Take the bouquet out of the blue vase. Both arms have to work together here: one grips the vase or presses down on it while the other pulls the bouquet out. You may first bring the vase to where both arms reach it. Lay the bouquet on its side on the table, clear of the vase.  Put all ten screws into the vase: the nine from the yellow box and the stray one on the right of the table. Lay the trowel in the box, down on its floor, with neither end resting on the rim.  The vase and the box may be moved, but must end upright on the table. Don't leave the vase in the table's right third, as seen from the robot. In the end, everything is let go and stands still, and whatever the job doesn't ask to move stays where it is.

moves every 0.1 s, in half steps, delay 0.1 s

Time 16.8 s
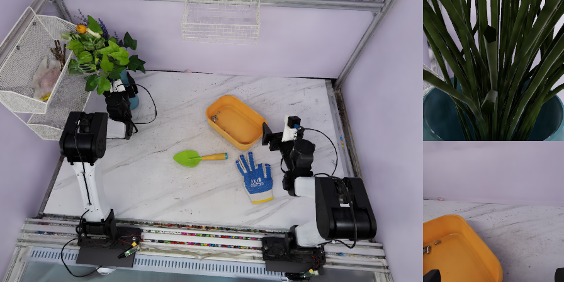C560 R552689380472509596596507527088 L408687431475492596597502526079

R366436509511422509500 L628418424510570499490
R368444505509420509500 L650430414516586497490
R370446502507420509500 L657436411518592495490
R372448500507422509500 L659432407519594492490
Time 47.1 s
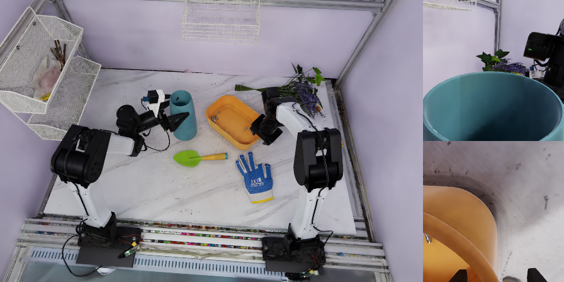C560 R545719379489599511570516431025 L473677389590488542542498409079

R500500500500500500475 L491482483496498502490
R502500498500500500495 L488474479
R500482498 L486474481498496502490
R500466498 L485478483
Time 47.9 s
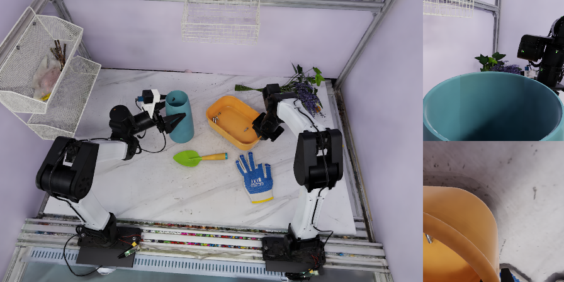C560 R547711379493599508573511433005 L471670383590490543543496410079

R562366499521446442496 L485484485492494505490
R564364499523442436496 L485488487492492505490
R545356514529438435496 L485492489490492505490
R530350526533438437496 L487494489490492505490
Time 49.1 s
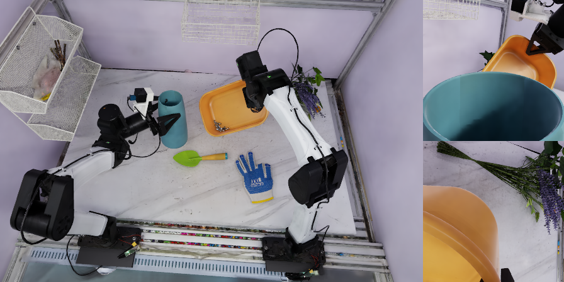C560 R540662392529572563589455511005 L468662376586498551551490415079

R462280555574444476496 L505500492489490507490
R462282549575446482496 L507500491487488507490
R463298541569452488496 L525504490479480512490
R465314535564456493496 L539508491471474516490
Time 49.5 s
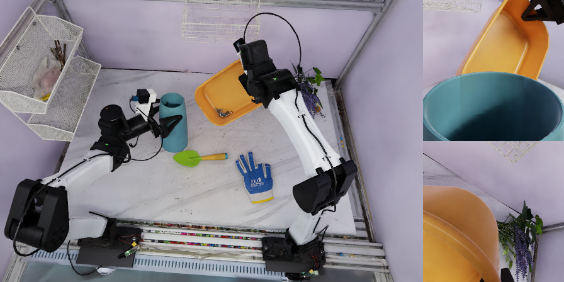C560 R535644399515553583577441523005 L470663374583505556556485418079

R476338524554466498496 L570526502460462521490
R483352515548474502496 L586544519450450526490
R494370506541484505496 L591566533444442529490
R504384502537492509496 L584588543438438531490
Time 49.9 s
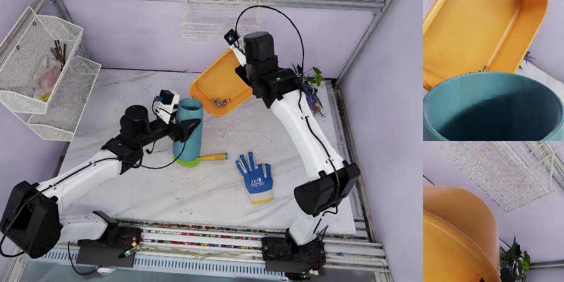C560 R529636403503544590570435529005 L488666371575524562566477428079

R512396499533498509496 L560588543444440531490
R514402497531500512496 L543574537454446526490
R516404497529502512496 L520548526467456519490
R516406497529502512496 L512532519477466514490
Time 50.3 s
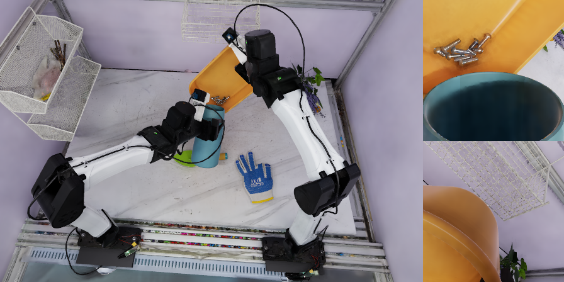C560 R529634403502542591569434529005 L501677376555550567583474451079

R514410495527502512496 L499518512485476507490
R509426493523502510496 L495510508490484505490
R504446494517500509496 L490512505492490505490
R498472498508500505496 L492516505494492506490
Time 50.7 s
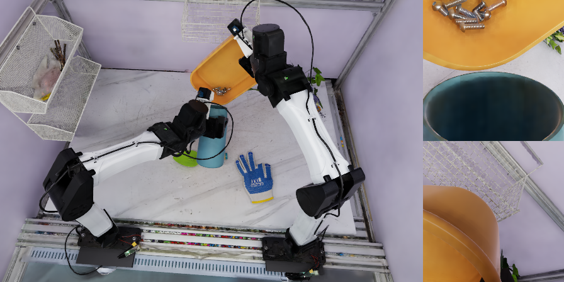C560 R531623402501531595572434521005 L502678377549554569587473459079

R496498504 L496508504496494504490
R495520508 L498504506498496502490
R495528508494500498496 L500500504
R495528508494500498496 L502496504
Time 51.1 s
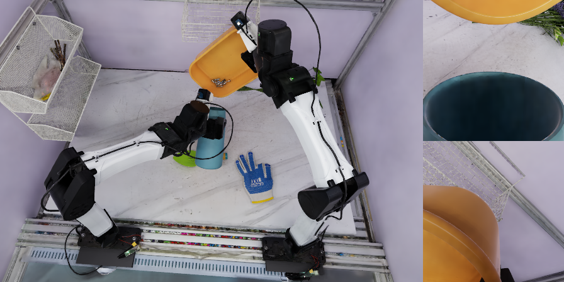C560 R531619402501528596573434519005 L501680377546556569589474461079

R495528508494500498496 L502494504
R495528508494500498496 L502496502
R497524508494500498496
R498520506
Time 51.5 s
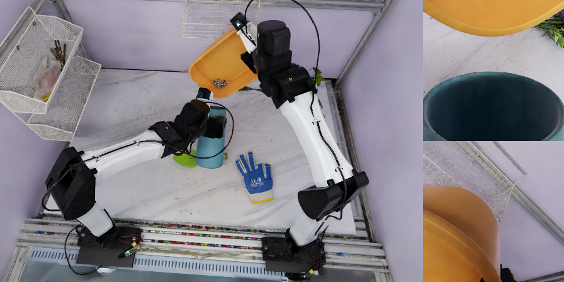C560 R531621402501529596573434519005 L501679377546556569589474462079

R498512504
R500504500
hold
hold
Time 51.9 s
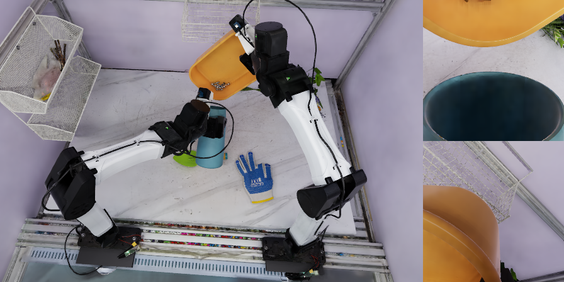C560 R531623403501531595573434520005 L501679377546556569589474462079

hold
R500496494502500500496 L503500510
R499496492504500500496 L508498521
R499494484508500499496 L513496533
R500484478512500499496 L515492539
R501464464522500500496 L511492535
R502444454530500500496 L510490527
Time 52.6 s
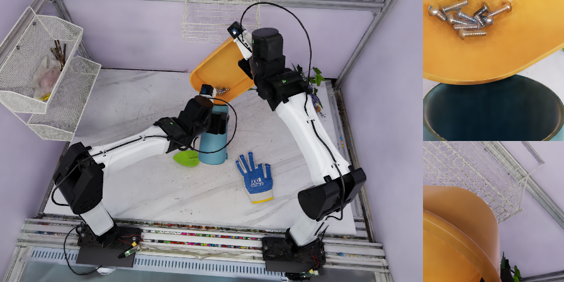C560 R531628403502531595572434521005 L503680383545557569589474463079

R498442446534500497496 L509486515
R496444444536500497496 L509484507
R494452444536500497496 L504486504
R494456444536500495496 L504488504
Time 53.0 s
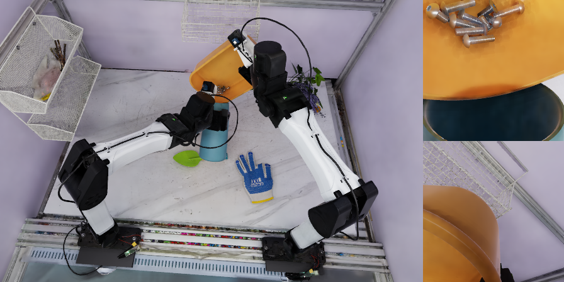C560 R530625396502519598571431512005 L504680384545557569589474463079

R494458446534500495496 L504486504
R494458448534500495496 L504486506
R496462452532500495496 L504486504
R496466452530498496496 L504488504
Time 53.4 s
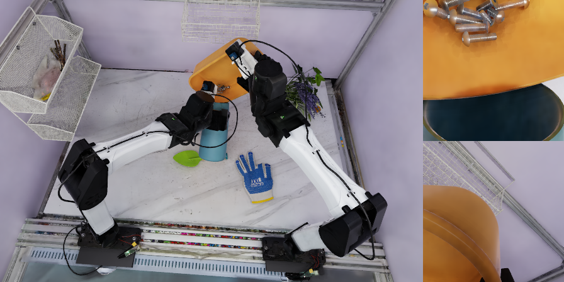C560 R529624389502505600570429502005 L504680385546557568589474462079

R496470454528498496496 L504492502
R494472454528500496496 L502494502
R494476452528500496496 L502494502
R494476450530500496496 L502494502
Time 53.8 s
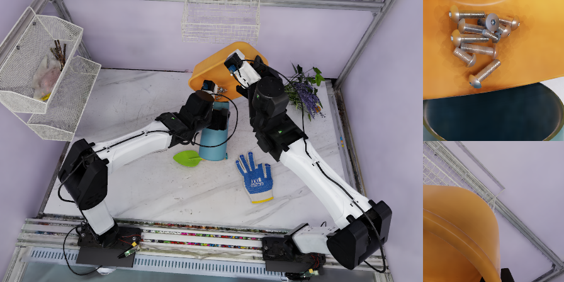C560 R528624384502494600569428494005 L504679385546557568589475461079

R496478446532500495496 L502496502
R496480444532500495496 L502496502
R496482444532500495496 L502496500
R496484446530500496496 L502496500
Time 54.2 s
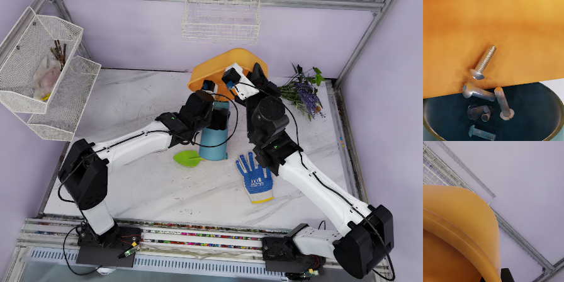C560 R527624378501481598568428485005 L504679385546557568588474461079

R496484454526500496496
R497484462520500496496
R500482472514500497496
R502484480510500497496
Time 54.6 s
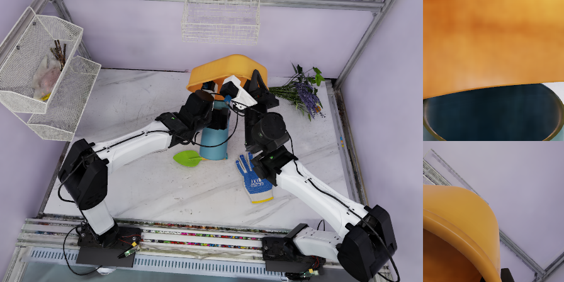C560 R526624374500472596567429479005 L505678385547555569588474461079

R503486484506502498496 L498502498
R503488486 L496506496
R503488486 L496506496
R505488488 L496506496
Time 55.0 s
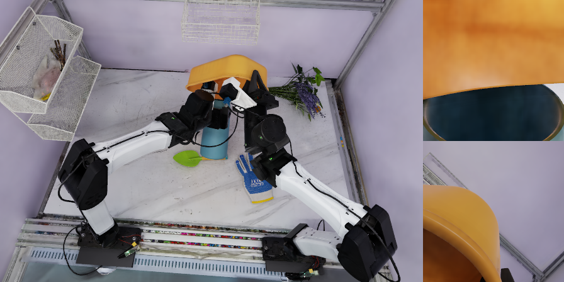C560 R526624373500470595567429478005 L505678385547555569588474461079

R505490490 L496506496
R505492492 L496506498
R504498496 L496506496
L496506496
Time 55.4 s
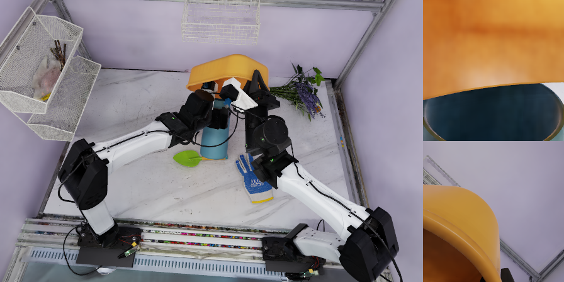C560 R527622372500469595566429476005 L505678385547555569588474461079

L496506498
L498504498
hold
hold
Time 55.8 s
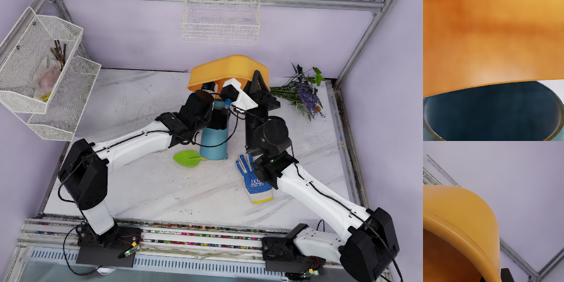C560 R527622372500469595566429476005 L505679385547556568588474461079

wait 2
R501498518494498502496
R503496534486498503496
R508488574470500504496 L491494487
R510480606458500507496 L482490471502498500490
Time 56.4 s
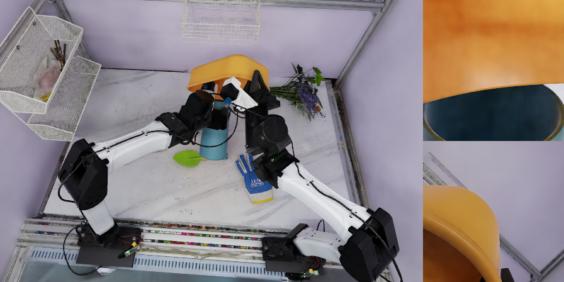C560 R527621375502473596566428479005 L505679385547556568588474461079

R515494633439500511496 L445470462516488501490
R513526643423498512496 L410452457530480502490
R519584613411506517496 L374434478550472502490
R524636578405516520496 L354420506568466503490
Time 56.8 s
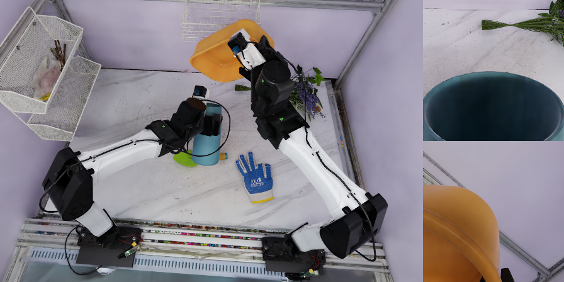C560 R532611395508495600572431491005 L493676377541551575591479465079

R530686526406528524496 L345432546573464504490
R542700495410540525496 L342448579571462504490
R558698469416550527496 L354468606564468503490
R567682459424558528496 L371482613558476503490
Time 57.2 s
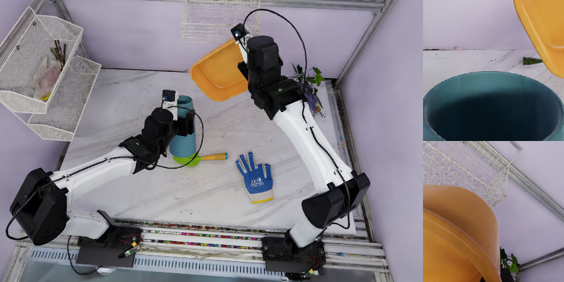C560 R534635398517538591580441510005 L467673386522528593597491479079

R576670452432564532496 L389490617554486504490
R584664445437568535496 L401498616550492504490
R587662439441570539496 L410498606550496504490
R585658433445568543496 L417490597550498502490
